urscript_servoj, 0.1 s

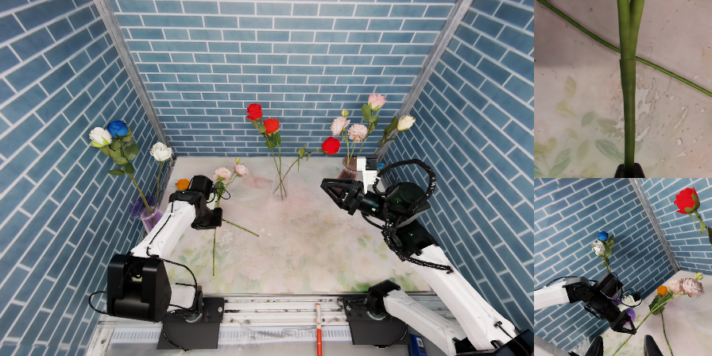R joints 20 48 47 8 -42 34, 230 -102 412, 47 88 9, 79 -37 -49, 28. L joints -7 76 57 -57 7 -8, 262 254 132, 22 -14 -96, -1 -99 15, 4. Camera -145 73 876, 65 -2 -76, -1 -100 1
servoj([0.3578, 0.8345, 0.8266, 0.1364, -0.7329, 0.5954]) # right
rq_move(178) # right
servoj([-0.1185, 1.3259, 0.9934, -0.9964, 0.1216, -0.1415]) # left
rq_move(244) # left

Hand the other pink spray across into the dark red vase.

servoj([0.3573, 0.8737, 0.7978, 0.2764, -0.7915, 0.7682]) # right
rq_move(179) # right
servoj([-0.0975, 1.1535, 0.9340, -1.0570, 0.2527, -0.0722]) # left
rq_move(255) # left
